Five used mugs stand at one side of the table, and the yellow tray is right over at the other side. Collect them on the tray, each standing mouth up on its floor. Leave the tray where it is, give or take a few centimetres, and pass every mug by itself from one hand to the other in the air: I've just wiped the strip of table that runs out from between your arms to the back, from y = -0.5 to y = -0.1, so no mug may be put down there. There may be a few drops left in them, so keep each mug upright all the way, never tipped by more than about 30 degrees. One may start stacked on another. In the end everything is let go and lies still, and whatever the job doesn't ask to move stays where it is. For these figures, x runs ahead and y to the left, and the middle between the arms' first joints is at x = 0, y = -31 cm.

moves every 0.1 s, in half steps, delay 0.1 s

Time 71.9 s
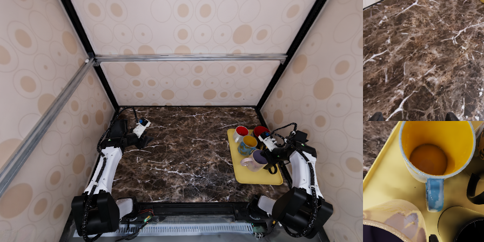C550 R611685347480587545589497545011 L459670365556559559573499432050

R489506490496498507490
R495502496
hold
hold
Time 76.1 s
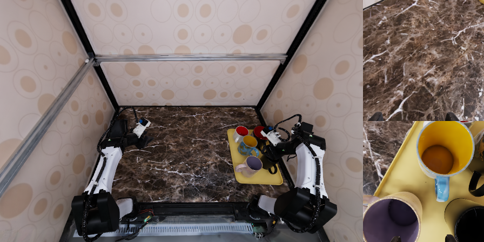C550 R609673345479590539589501545037 L459670365556558559573499432050

hold
hold
hold
hold
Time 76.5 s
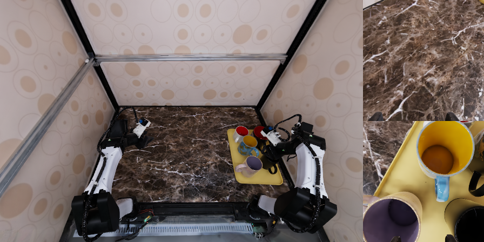C550 R609673345479590539589501545037 L459670365556558559573499432050

hold
hold
hold
hold
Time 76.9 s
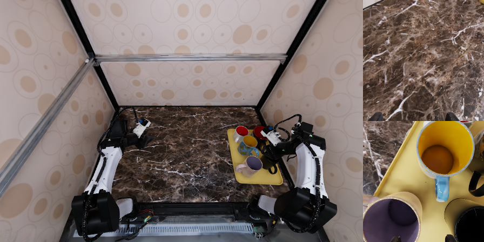C550 R609673345479590539589501545037 L459670365556558559573499432050

hold
hold
hold
hold
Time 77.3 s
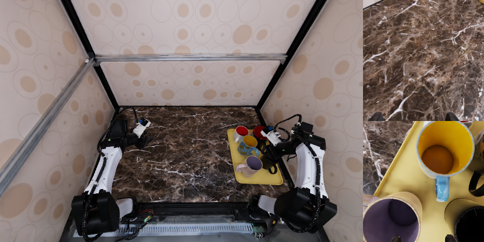C550 R609673345479590539589501545037 L459670365556558559573499432050

done
